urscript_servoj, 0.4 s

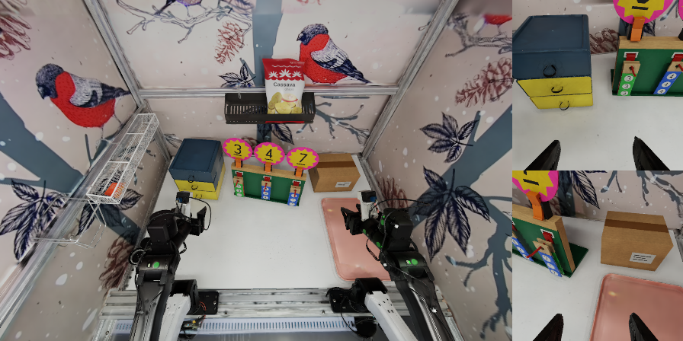R joints 2 31 39 -33 -9 -5, 246 -273 248, 88 18 -44, 20 -98 -1, 58. L joints 1 31 38 -31 12 5, 250 275 254, 89 -18 -41, -20 -98 0, 59. Camera -116 61 899, 64 0 -77, -1 -100 -1
servoj([0.0378, 0.5434, 0.6766, -0.5787, -0.1515, -0.0814]) # right
rq_move(100) # right
servoj([0.0229, 0.5377, 0.6681, -0.5441, 0.2168, 0.0941]) # left
rq_move(97) # left

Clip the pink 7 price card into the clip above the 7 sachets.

servoj([0.0278, 0.5295, 0.6767, -0.5684, -0.1683, -0.0903]) # right
rq_move(99) # right
servoj([0.0203, 0.5349, 0.6684, -0.5441, 0.2239, 0.0961]) # left
rq_move(95) # left
